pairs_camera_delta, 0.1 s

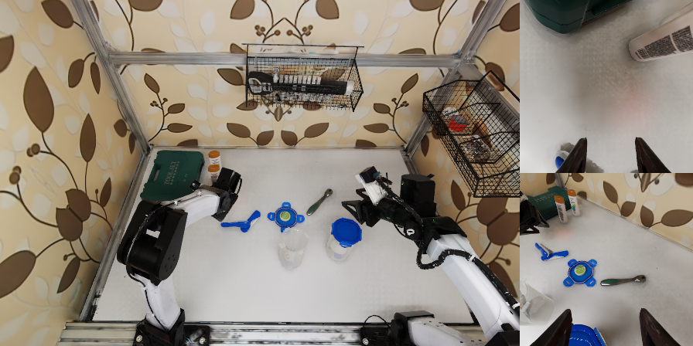R 264 72 793, -54 -18 82, 77 -49 40, 61. L -131 111 978, -11 16 98, 54 -82 20, 46. Camera 885, 0 -64 -77

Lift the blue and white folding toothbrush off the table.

R: position x=+0 y=+0 z=+0 grip=-1 | L: position x=+1 y=+26 z=-15 rotation rx=-13.0 ry=+1.8 rz=-12.5 grip=-6
